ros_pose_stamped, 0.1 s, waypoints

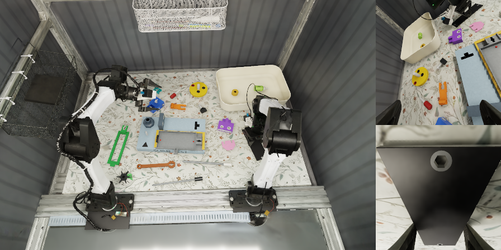R 260 -361 14, -25 -6 -97, 27 -96 -1, 59. L 403 92 203, 11 -88 -46, -85 15 -51, 92. Camera -182 -48 959, 50 1 -86, -3 -100 -3
right_pose: {position: {x: 0.2597, y: -0.3613, z: 0.0143}, orientation: {x: 0.983, y: 0.133, z: -0.128, w: 0.015}}
right_gripper: {position: 0.0593}
left_pose: {position: {x: 0.4030, y: 0.0917, z: 0.2031}, orientation: {x: 0.442, y: -0.730, z: 0.477, w: 0.211}}
left_gripper: {position: 0.0920}

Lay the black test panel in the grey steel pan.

right_pose: {position: {x: 0.2812, y: -0.3119, z: 0.0742}, orientation: {x: 0.986, y: 0.164, z: 0.013, w: -0.032}}
right_gripper: {position: 0.0188}
left_pose: {position: {x: 0.3991, y: 0.0938, z: 0.1994}, orientation: {x: 0.443, y: -0.730, z: 0.475, w: 0.211}}
left_gripper: {position: 0.0928}
